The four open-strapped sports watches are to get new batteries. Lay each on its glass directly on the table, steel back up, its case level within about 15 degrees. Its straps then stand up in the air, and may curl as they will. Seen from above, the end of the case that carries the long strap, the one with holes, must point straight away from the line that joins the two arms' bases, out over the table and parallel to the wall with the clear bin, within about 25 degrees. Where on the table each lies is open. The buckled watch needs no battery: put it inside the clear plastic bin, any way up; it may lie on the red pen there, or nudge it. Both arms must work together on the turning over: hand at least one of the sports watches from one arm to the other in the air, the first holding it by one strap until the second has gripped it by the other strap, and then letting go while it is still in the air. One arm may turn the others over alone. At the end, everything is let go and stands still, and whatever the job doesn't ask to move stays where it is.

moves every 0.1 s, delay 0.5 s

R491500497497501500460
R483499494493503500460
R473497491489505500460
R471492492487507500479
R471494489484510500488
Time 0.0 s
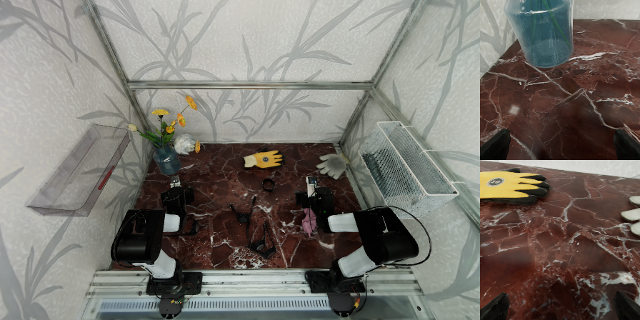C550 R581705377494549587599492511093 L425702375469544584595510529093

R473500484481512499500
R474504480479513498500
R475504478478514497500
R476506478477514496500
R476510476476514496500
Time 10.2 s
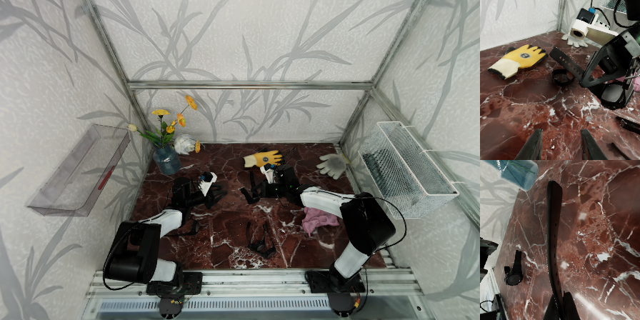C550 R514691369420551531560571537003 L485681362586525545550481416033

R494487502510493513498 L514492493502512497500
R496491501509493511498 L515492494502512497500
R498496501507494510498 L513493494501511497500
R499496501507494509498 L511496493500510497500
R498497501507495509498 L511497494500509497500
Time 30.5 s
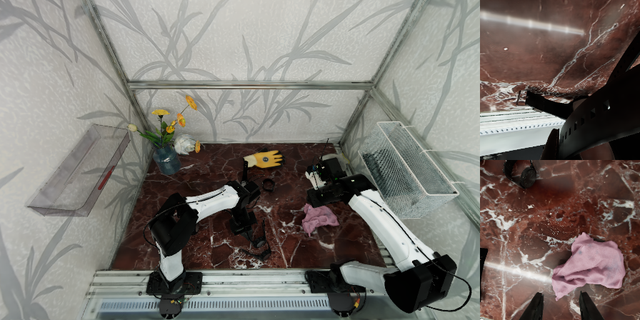C550 R573673347491593535596500527032 L510700316529586459594482527003

hold
L505500503503503497498
L509499507505506493498
L515499511509510488498
L519498516512513485498
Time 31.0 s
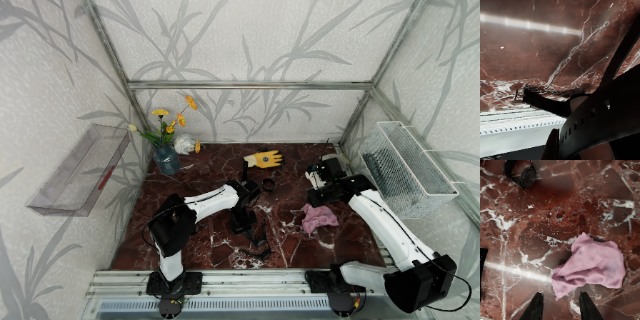C550 R573673347491593535596500527032 L511698317530586459594480527003

L523498518515515483498
L524497520516516481498
L525498520517517481498
L526497521518518481498
L526497520519518481498
L526497521520518481498
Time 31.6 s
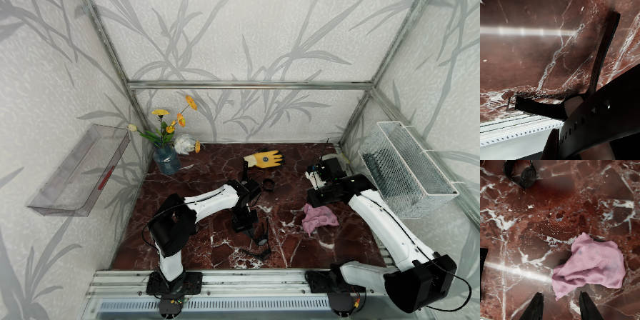C550 R573673347491593535596500527032 L513698319534586462594470517003

L527498521520518481498
L526498521520518481498
L526499520521518482498
L525500519521517482498
L525502519521517483498
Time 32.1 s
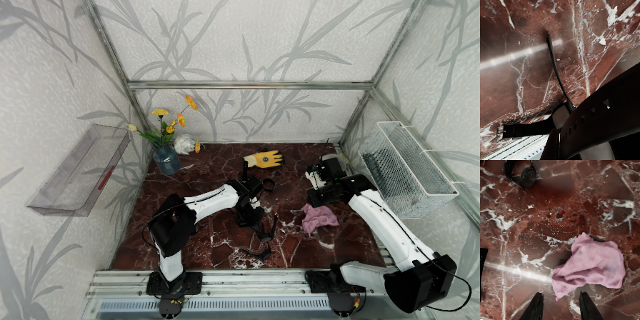C550 R573673347491593535596500527032 L520697324545584470587451491003

L524504518521517484498
L523505517522517484498
L522507516522517485498
L521509515522516486498
L522508516522516486498
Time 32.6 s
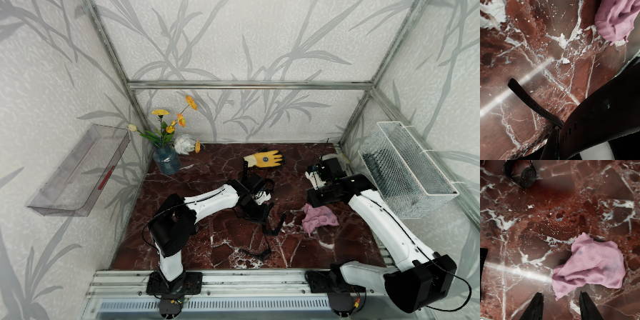C550 R573673347491593535596500527032 L528694330556580479570440461003

L522508515523516486498
L522509515523516486498
L521508514524516486498
L521507514525516486498
L521507514525515486498
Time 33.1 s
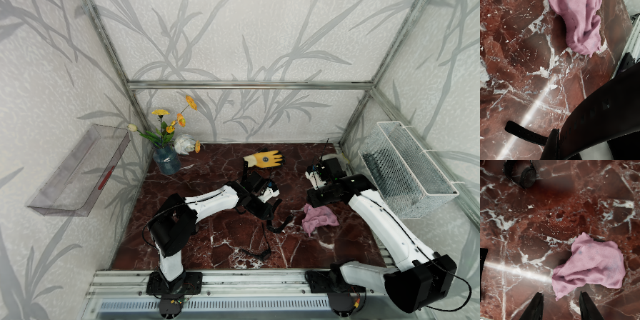C550 R573673347491593535596500527032 L534692336567573487550443435003

L521506513526515486498
L520506512526514486498
L519506512526514486498
L519505511527514486498
L519505511527513486498
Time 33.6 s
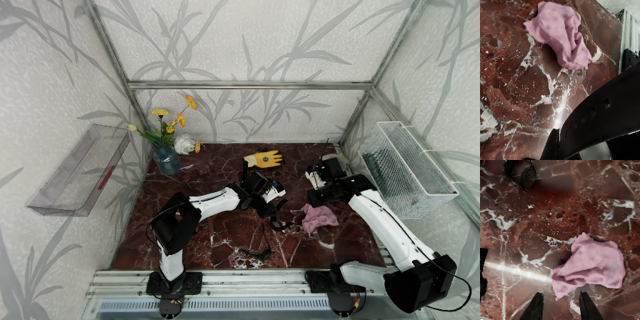C550 R573673347491593535596500527032 L540692340575566492528457414003

L517506510528513486498
L516508509528512486498
L513515507522510489498
L511520506516507491498
L509518504511504493498
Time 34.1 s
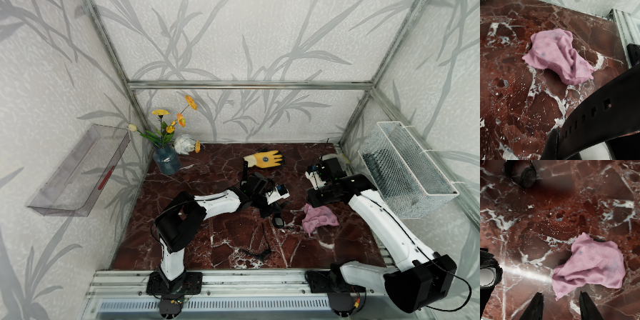C550 R573673347491593535596500527032 L545692344583556497509482402003

L506518503508502495498
L505516502505501496498
L505517502504501496498
L504518501503501497498
L503520500502501498498
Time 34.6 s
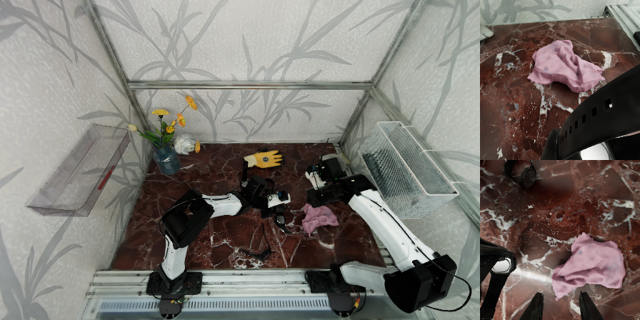C550 R573673347491593535596500527032 L548695346588548499496505400003

L502519500
L502518500502500498498
L502516499
L502514500
L502512500
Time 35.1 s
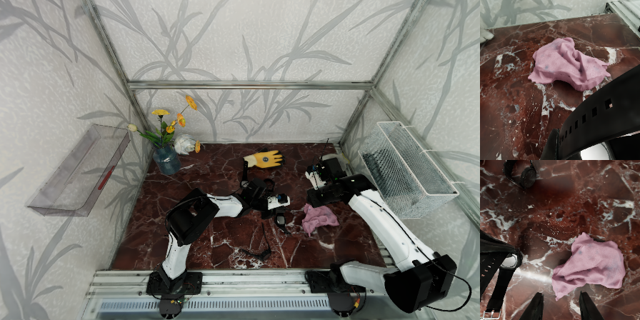C550 R573673347491593535596500527032 L549699347589546500495509401003

L502511500
L502511500
L502511499
L501510499
L502504500501500498540
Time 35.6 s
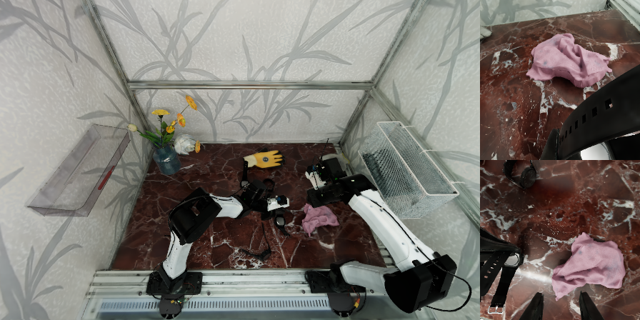C550 R573673347491593535596500527032 L549701347589546500495510401003

L502499502501500498540
L502498502501500499535
L500500501500500500509
hold
hold
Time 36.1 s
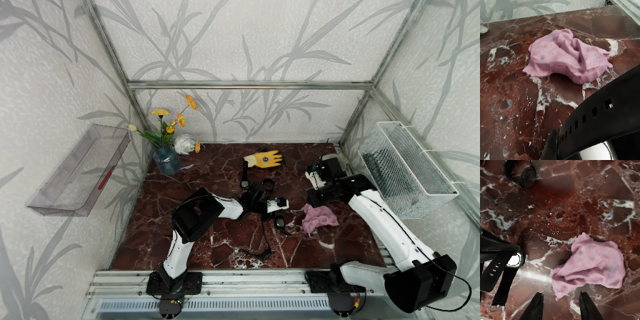C550 R573673347491593535596500527032 L549704346589546500495510401009

hold
hold
hold
hold
hold
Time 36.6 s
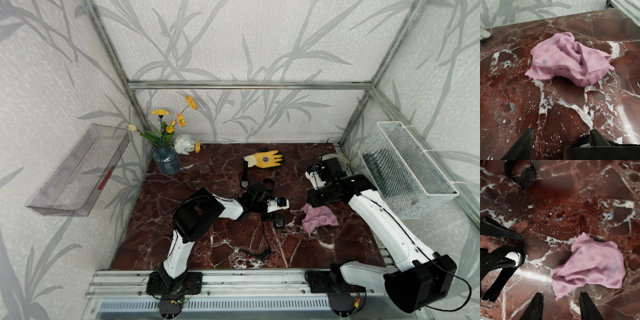C550 R573673347491593535596500527032 L550704347590544500495512401050

hold
L488496500
L477491500
L468486498
L462476500
L465466503502498502500
L467463503502496506500
L470467509500492512540
L470473516499488516540
L476482529497482518524
L480487537496478518500
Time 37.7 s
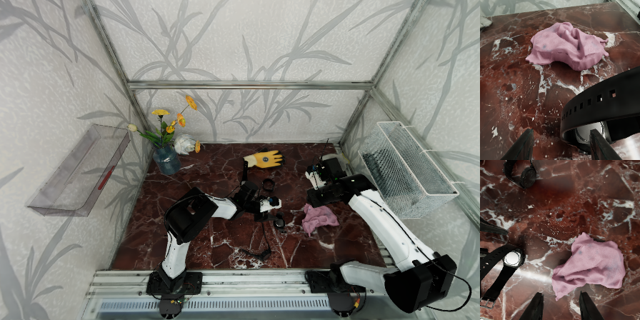C550 R573673347491593535596500527032 L540703347589546500496508400050

L486494541495475518500
L490501544494473517500
L494512545492472516500
L496520543490471515500
L498522541490470513500
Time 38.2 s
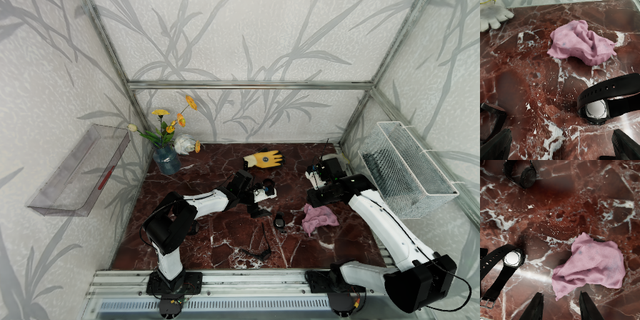C550 R573673347491593535596500527032 L532692353582557510506508401091

L499518539491471511500
L499511526494478508500
L499510521495479507500
L499510518495480507500
L501509519495481506500
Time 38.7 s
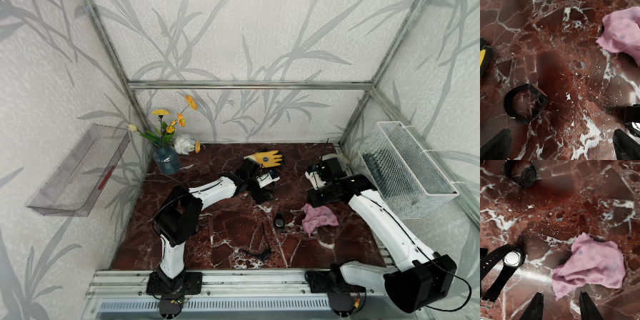C550 R573673347491593535596500527032 L532692370565571527534505406091

L500508514496485505500
L497507511497486505500
L497506509497487504500
L499505509498488504500
L499505509498489504500
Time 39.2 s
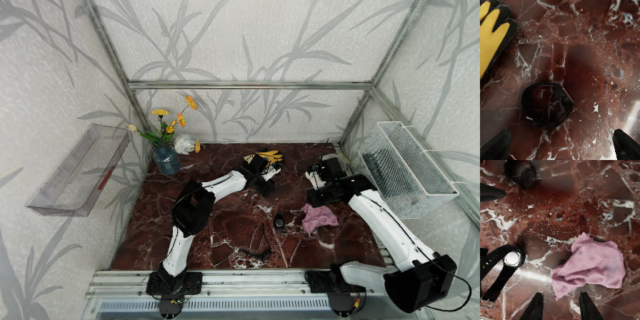C550 R573673347491593535596500527032 L534698381551579535555501417091

L499505508498489504500
L499505508498489504500
L498504507499491503500
L497502505499493503500
L496500503500495503500
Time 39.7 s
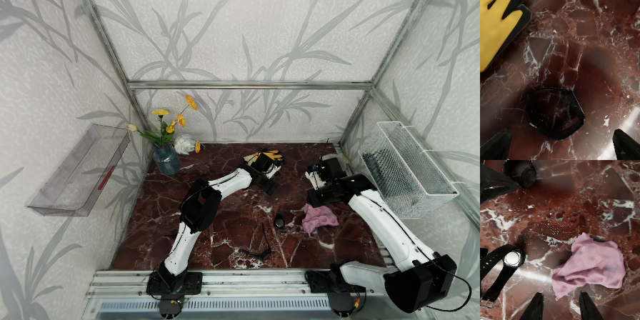C550 R573673347491593535596500527032 L535701384544582537566499425091

L497498503501496502500
L498497503502497502500
L498498503502497502500
L498498502501498502500
L499498502
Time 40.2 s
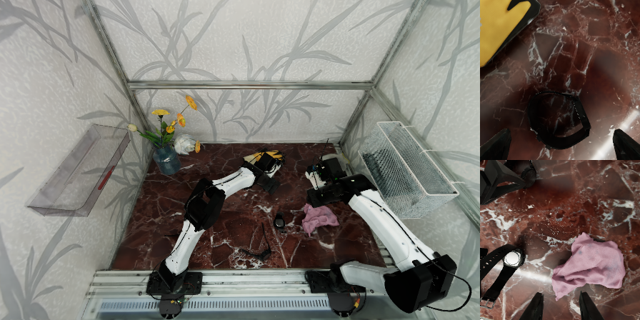C550 R573673347491593535596500527032 L536703386539584537572498430091

hold
hold
L500502499
hold
hold
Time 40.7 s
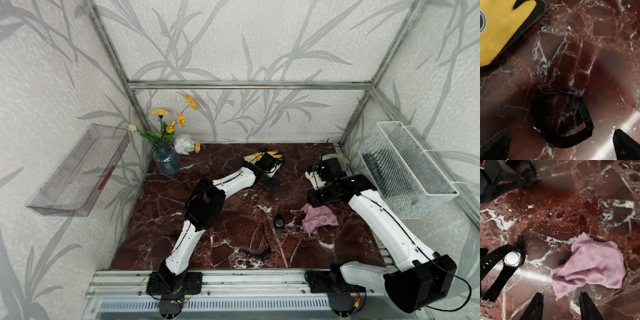C550 R573673347491593535596500527032 L536703386537585539573499432091

hold
hold
L504509502
L507520503
L509532505
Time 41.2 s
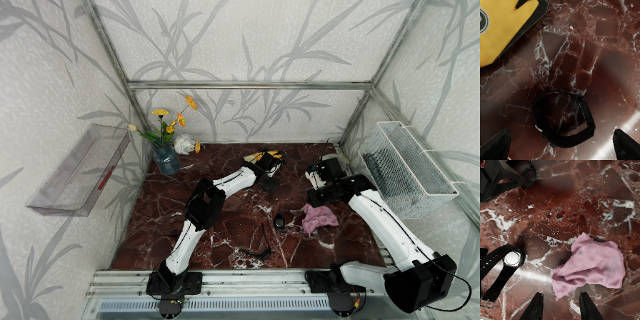C550 R573673347491593535596500527032 L535703387535585539574500433091

L510538507
L508529508
L506519508502499498500
L504506506503499497500
L503501505502500497500
L501502503
L499503501
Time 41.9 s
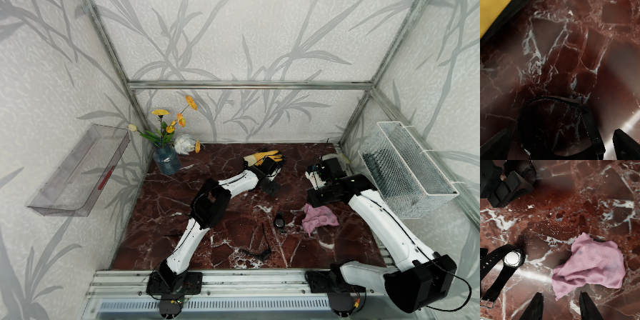C550 R573673347491593535596500527032 L537713387534586537573500432091

L499504500
L499504500
L498504499500500500460
L498504499500500500460
L498503499500500500468
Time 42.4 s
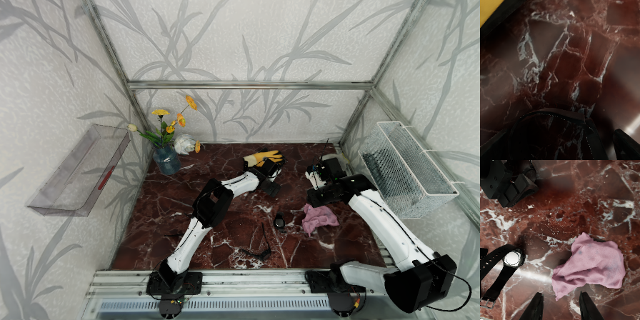C550 R573673347491593535596500527032 L539716389536585539574500432091

L498503498499500501472
L497503497499500502472
L497502497499500502472
L497491498
L497480498
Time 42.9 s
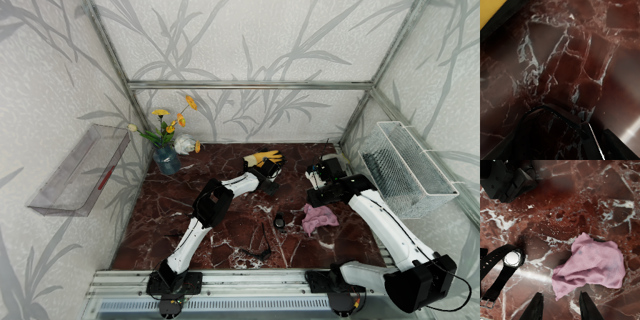C550 R573673347491593535596500527032 L539716389537584540574500432071

L497459498
L498438498
L501439502
L504446504504500496490
L503459503504500496490
L503468503504500497490
L504469504504500496490
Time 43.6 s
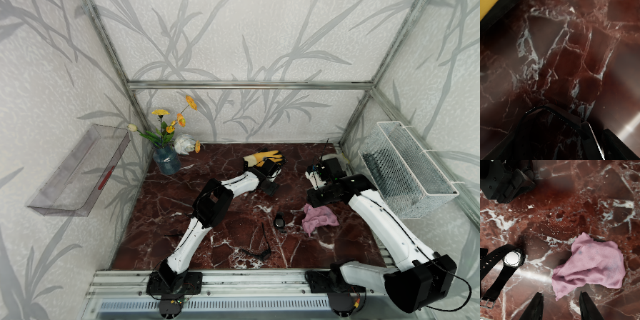C550 R573673347491593535596500527032 L538715388534586537574500433071

L506468506505500495490
L506468507505500495490
L506472506505500495490
L504482504504500497490
L501496501
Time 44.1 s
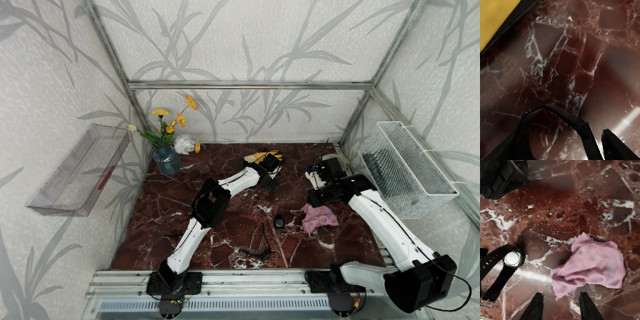C550 R573673347491593535596500527032 L537708387532588535574500433071

L500506501
L500509501
L500508501
L500509500
L500509500
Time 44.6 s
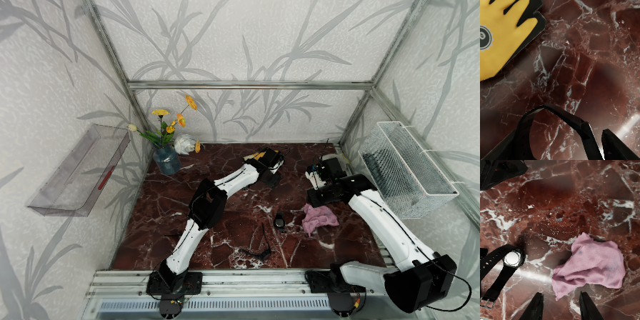C550 R573673347491593535596500527032 L539699389536584539574499433071

L499509499
L498509499
L498510499
L498509498
L498509499
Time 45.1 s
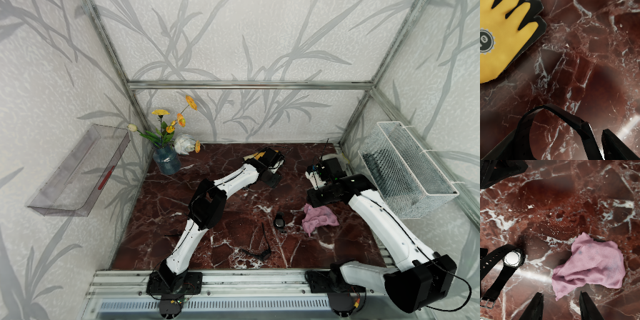C550 R573673347491593535596499527032 L539698389537584540574499433071

L499508499
L499506500
L500503500
hold
hold
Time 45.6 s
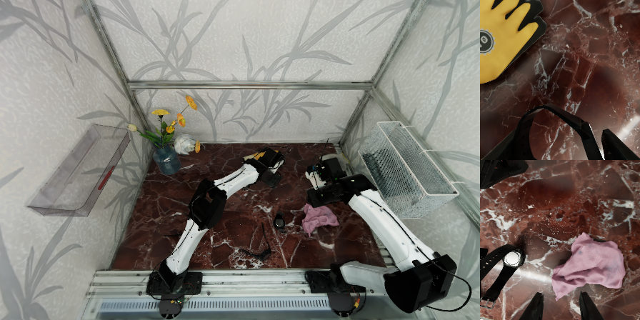C550 R573673347491593535596499527032 L539699389537584540574500433071

hold
L491491497500498500490
L482484494500496501490
R492502494497499500500 L475476490501494501490
R485504488495499499500 L473459490503493499490
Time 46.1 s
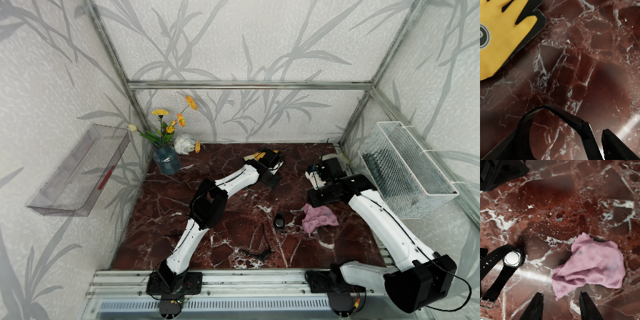C550 R573673347491593535596499527032 L539701389536585539574500433071

R477506481491498498500 L471445493506491497490
R474506478488499498500 L468442494507490496490
R472505476486501497500 L465448492506490498490
R472505473486502496500 L463454491504490499490
R471505471486502495500 L463457490503489500490
R473505470486503494500 L461458488503489500490
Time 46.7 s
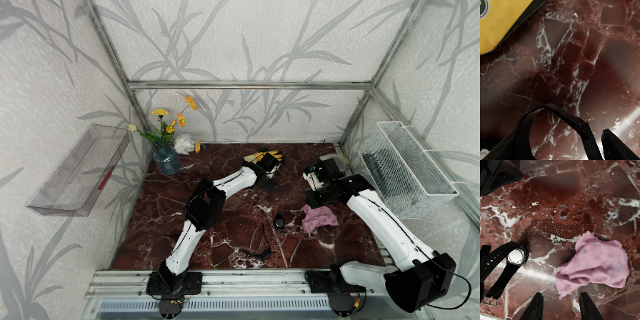C550 R570674345490594532595500530032 L532702384531587538576502435071

R473505471486504493500 L460458486503489500490
R474506472487504492500 L459458485503489500490
R474508472487504491500 L459458486504488500490
R474510472488504490500 L458460486504488500490
R475513473488505489500 L457462485503488501490
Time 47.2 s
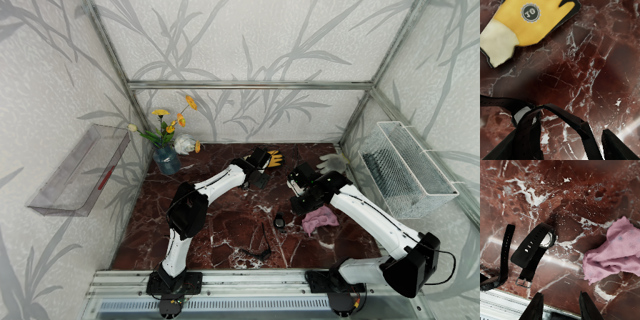C550 R556676336492598517593502535032 L521687382527585546583504444071

R475516474488505488500 L457463485503488501490
R478521477489506487500 L457464484503488501490
R480525479490507487500 L456465483503488501490
R485529482492507486500 L456466483503488501490
R488532485493507487500 L455466483503488501490
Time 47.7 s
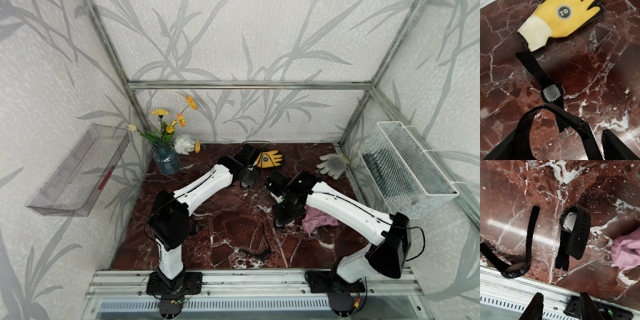C550 R541679328500600503593498537032 L507675378520583551589507455071

R491535488495507487500 L455467482503487501490
R492537492496507488500 L455468481503487501490
R495525495497506492500 L455469481503487501490
R498513496498504495500 L455469481503487501490
R501501497499503498500 L455469481503487501490
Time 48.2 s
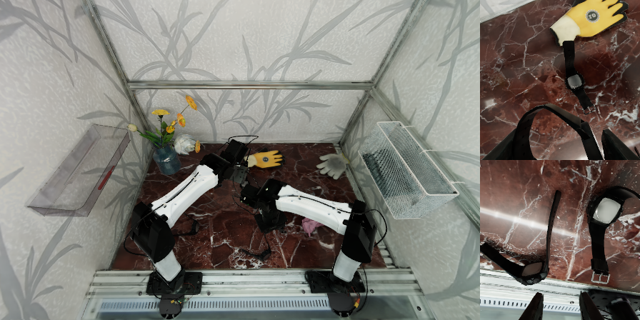C550 R531689321515599492593489535032 L493664374512581557594509467071

R502498496 L455467482504487501490
R503499496 L455464482505487501490
R503499496 L455461482506487501490
R503499496 L455461481506486500490
R503499496 L455463481506486500490
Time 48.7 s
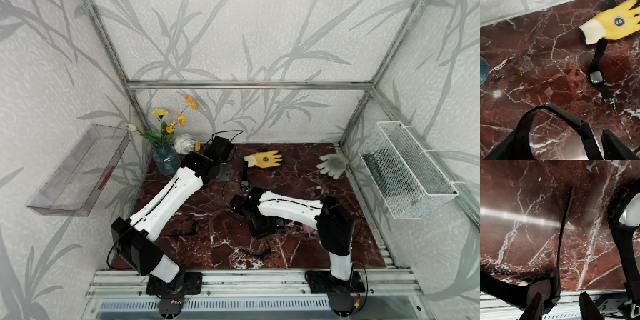C550 R527700319524596487593480530032 L479654369503580560598511481071

R504499496 L455465481506486500490
R503499497 L455466480506486501490
R503500499 L455467480506486501490
L456466479507486500490
L455467479507485500490
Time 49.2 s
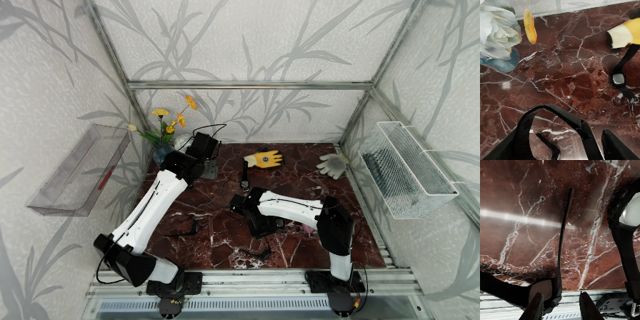C550 R527700319524596488594480529032 L464645365492578562599513496071

L456468479507485500490
L456469479507485500490
L456471479507485500490
L456472478507485500490
L457472478508485500490
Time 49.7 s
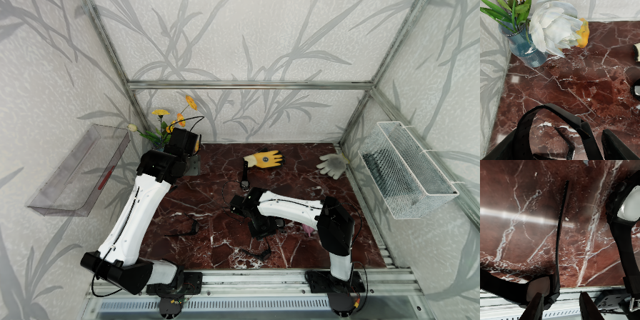C550 R528700318526596486593479529032 L448636361481574564598513514071

L458472478508485501490
L459473478508485500490
L459474479508485500490
L459476479508485500490
L461478480508486500490
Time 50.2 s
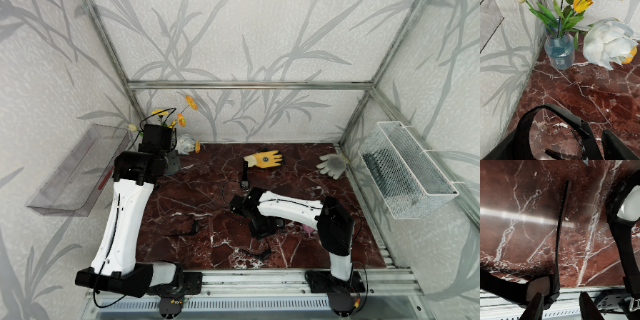C550 R528700318526596486593479529032 L431628357468571563593511535071

L463479482509486499490
L464479484510486499490
L464479486511485498490
L463481488511485498490
L462483490510484497490
